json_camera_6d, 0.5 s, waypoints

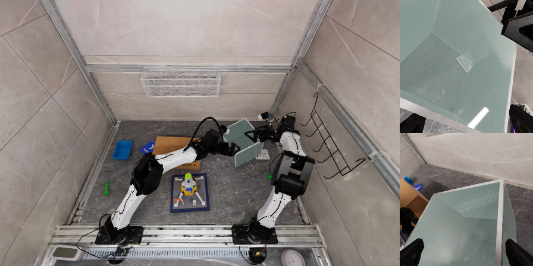R 290 -7 921, -68 -16 71, 73 -24 64, 95. L 172 80 907, 81 4 58, 58 8 -81, 95. Camera 905, 1 -65 -76
{"right": {"position": [0.290, -0.007, 0.921], "rotation": [-0.066, -0.958, -0.278, 0.729, -0.236, 0.643], "gripper": 0.095}, "left": {"position": [0.172, 0.080, 0.907], "rotation": [0.081, -0.996, -0.039, 0.578, 0.079, -0.812], "gripper": 0.095}}

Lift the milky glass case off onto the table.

{"right": {"position": [0.266, 0.016, 0.921], "rotation": [-0.028, -0.980, -0.198, 0.688, -0.163, 0.707], "gripper": 0.095}, "left": {"position": [0.185, 0.060, 0.889], "rotation": [0.042, -0.989, -0.139, 0.505, 0.141, -0.852], "gripper": 0.095}}
